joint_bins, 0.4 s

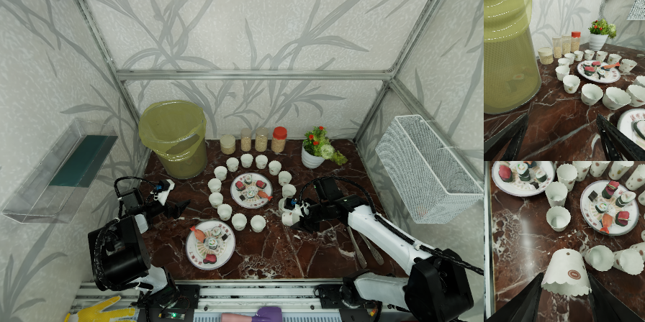R joints 21 72 46 -40 -27 -53, 233 -136 110, 18 55 -81, 98 -21 7, 61. L joints 28 87 30 15 62 39, 338 306 108, 69 -65 -31, -68 -73 0, 93. Camera -115 56 875, 63 0 -77, 0 -100 0

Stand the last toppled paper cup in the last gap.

163 176 188 82 176 129 161 128 128 128 128 128 128 255
